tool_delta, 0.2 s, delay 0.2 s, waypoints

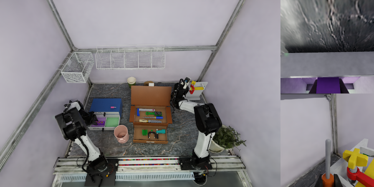R 362 664 643, 65 2 76, 75 10 -65, 14. L -360 851 398, 41 91 1, 0 -1 100, 24. Camera 888, -1 77 63, 100 1 0

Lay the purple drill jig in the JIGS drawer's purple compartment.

R491502499499497497486 L502500503499500500517
